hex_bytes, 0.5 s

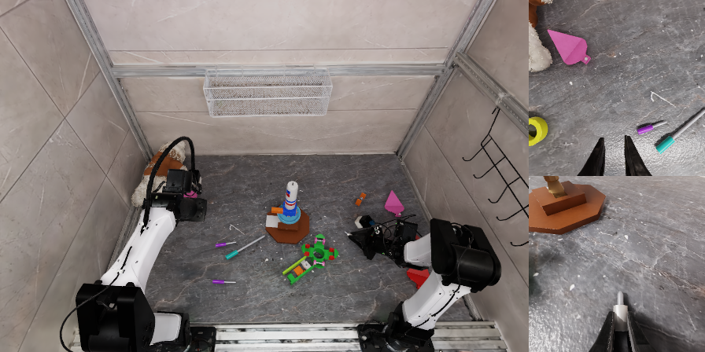R 324 883 449, -64 51 57, 67 0 75, 12. L -219 720 458, 3 87 50, 100 2 -10, 18. Camera 897, 0 77 64, 100 0 0

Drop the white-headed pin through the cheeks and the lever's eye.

B296768458CD66F624FFF800800800800800800CD9
